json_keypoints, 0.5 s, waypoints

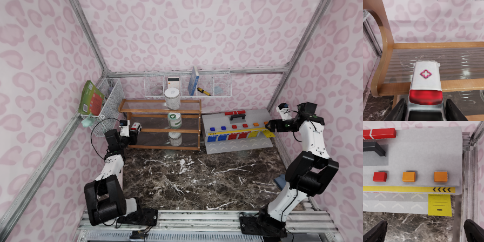R 458 -428 216, 61 20 -77, 20 -97 -9, 88. L 396 393 201, 93 -8 -36, -7 -100 3, 44. Camera -133 25 898, 66 9 -74, 8 -100 -5
{"right": {"points": [385.1, -452.0, 308.0, 447.0, -375.5, 220.4, 469.1, -481.3, 210.8]}, "left": {"points": [284.8, 402.3, 244.6, 394.1, 361.2, 202.3, 398.6, 425.1, 200.3]}}

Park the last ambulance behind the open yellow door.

{"right": {"points": [327.4, -445.6, 296.6, 374.8, -348.0, 221.8, 421.9, -444.9, 204.7]}, "left": {"points": [221.1, 390.3, 245.3, 329.4, 357.6, 204.0, 333.2, 377.3, 203.3]}}
